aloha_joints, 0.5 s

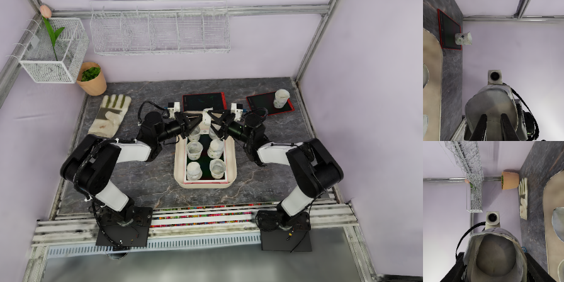R joints 31 93 37 54 -30 90, 337 -10 213, 50 86 -3, -3 -2 -100, 61. L joints -27 90 33 55 33 -89, 335 34 213, 50 -87 -3, 3 -2 100, 13. Camera -171 -7 916, 50 -1 -87, 2 -100 2
[-0.467, 1.572, 0.579, 0.962, 0.570, -1.546, 0.14, 0.537, 1.630, 0.648, 0.950, -0.517, 1.572, 0.66]

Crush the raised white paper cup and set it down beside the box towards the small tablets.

[-0.385, 1.494, 0.541, 0.888, 0.652, -1.497, 0.22, 0.437, 1.500, 0.571, 0.814, -0.629, 1.466, 0.62]
